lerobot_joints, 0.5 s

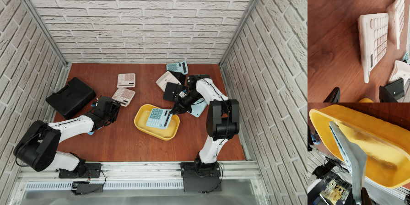R joints 5 104 78 -79 -42 12, 267 -167 137, -26 65 -72, -31 -76 -57, 10. L joints -28 84 34 5 -6 -90, 329 143 71, 66 -25 -71, 63 -34 70, 51. Camera -122 -48 911, 50 -2 -86, -1 -100 2
{"right_j1.pos": 5.2, "right_j2.pos": 103.6, "right_j3.pos": 77.6, "right_j4.pos": -79.0, "right_j5.pos": -41.8, "right_j6.pos": 11.9, "right_grip.pos": 10, "left_j1.pos": -28.1, "left_j2.pos": 84.1, "left_j3.pos": 33.7, "left_j4.pos": 5.4, "left_j5.pos": -5.8, "left_j6.pos": -90.1, "left_grip.pos": 54}

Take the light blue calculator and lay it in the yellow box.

{"right_j1.pos": 5.0, "right_j2.pos": 102.0, "right_j3.pos": 78.1, "right_j4.pos": -81.7, "right_j5.pos": -43.7, "right_j6.pos": 11.5, "right_grip.pos": 0, "left_j1.pos": -27.1, "left_j2.pos": 85.8, "left_j3.pos": 33.8, "left_j4.pos": 7.5, "left_j5.pos": -5.3, "left_j6.pos": -93.1, "left_grip.pos": 53}
